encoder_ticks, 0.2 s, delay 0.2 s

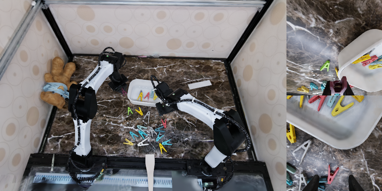R joints 40 97 70 -47 6 17, 288 -87 100, 27 9 -96, 38 -93 2, 48. L joints -17 124 110 -76 13 -56, 390 147 113, -6 -22 -97, 63 -77 13, 16. Camera -126 17 961, 50 1 -87, 3 -100 0
2505,3153,2839,1511,2120,2242,48,1853,3458,3295,1187,2197,1414,16

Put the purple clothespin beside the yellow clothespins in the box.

2581,3053,2652,1609,2169,2462,54,1683,3473,3280,1520,2002,1576,0
